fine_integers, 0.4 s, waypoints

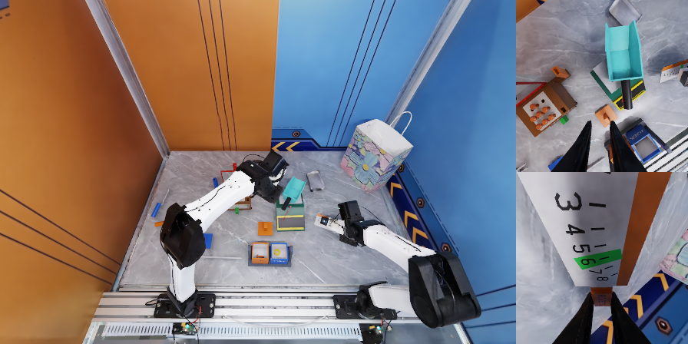R 266 -317 44, 41 -30 -86, 80 -33 50, 21. L 345 9 191, 35 -24 -91, -58 -81 -1, 24. Camera -124 54 879, 64 1 -76, 1 -100 0
26625,-31722,4389,22120,14279,2645,2103,34487,932,19098,28102,-9059,6255,2419

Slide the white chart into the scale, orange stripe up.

30296,-30624,4536,18036,17374,3133,0,34588,908,18901,28160,-9042,6224,2440
